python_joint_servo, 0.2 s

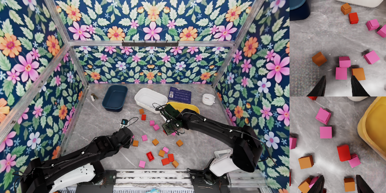R joints 46 85 62 -49 9 14, 246 -100 115, 32 10 -94, 49 -87 7, 53. L joints -52 51 29 -33 -25 -31, 199 164 106, 65 -15 -75, -24 -97 -1, 45. Camera -152 50 875, 65 0 -76, 0 -100 0
right.servo_j([0.798, 1.475, 1.080, -0.852, 0.157, 0.241])
right.gripper.move(0.053)
left.servo_j([-0.904, 0.888, 0.503, -0.575, -0.437, -0.542])
left.gripper.move(0.045)

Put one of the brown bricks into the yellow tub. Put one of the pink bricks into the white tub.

right.servo_j([0.890, 1.637, 1.272, -1.067, 0.083, 0.273])
right.gripper.move(0.052)
left.servo_j([-0.993, 0.965, 0.541, -0.657, -0.426, -0.672])
left.gripper.move(0.044)
